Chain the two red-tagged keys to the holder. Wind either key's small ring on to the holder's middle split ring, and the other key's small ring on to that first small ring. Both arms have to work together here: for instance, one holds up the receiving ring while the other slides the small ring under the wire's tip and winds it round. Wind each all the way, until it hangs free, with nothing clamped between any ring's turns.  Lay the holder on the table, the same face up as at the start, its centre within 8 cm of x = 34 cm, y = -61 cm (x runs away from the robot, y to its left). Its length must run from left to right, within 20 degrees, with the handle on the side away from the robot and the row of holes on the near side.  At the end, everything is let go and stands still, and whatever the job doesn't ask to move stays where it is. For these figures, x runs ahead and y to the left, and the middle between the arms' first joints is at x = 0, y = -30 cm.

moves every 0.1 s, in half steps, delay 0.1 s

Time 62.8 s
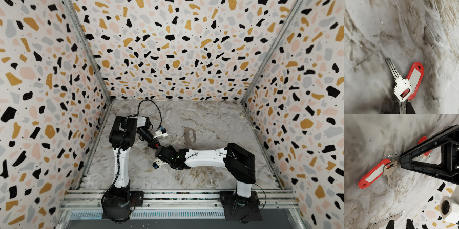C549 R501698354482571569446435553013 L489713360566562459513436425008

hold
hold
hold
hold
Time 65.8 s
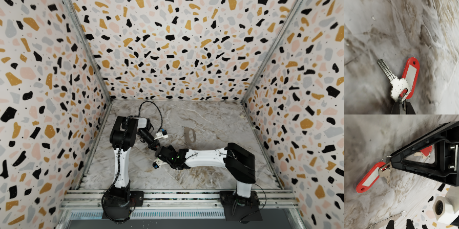C549 R501698354482571569446435553013 L491714357567560457514433427008

L496494504506502502500
L496494504506502502500
L496494504504502504500
L497496503
hold
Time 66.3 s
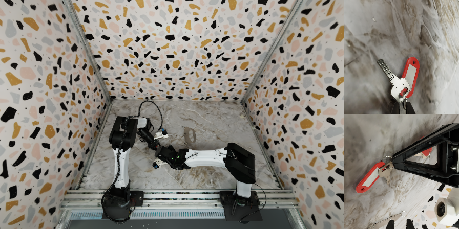C549 R501698354482571569446435553013 L490713358566562458514435425008

hold
hold
hold
hold
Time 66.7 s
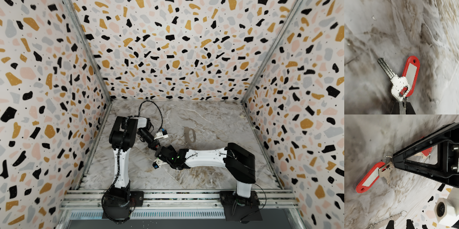C549 R501698354482571569446435553013 L490713358566563458514435425008

L500498500496496502500
L500498497493492505500
L501500496490490505500
L501502493490490505500
L501504493492494503500
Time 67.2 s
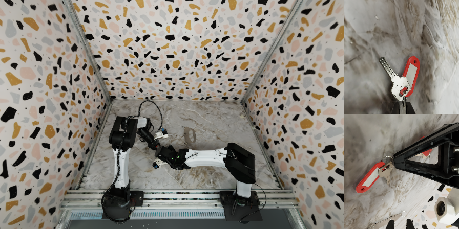C549 R501698354482571569446435553013 L490713358566563458518433427008

L501504493495496503500
L500504494
L500504494
L500504494
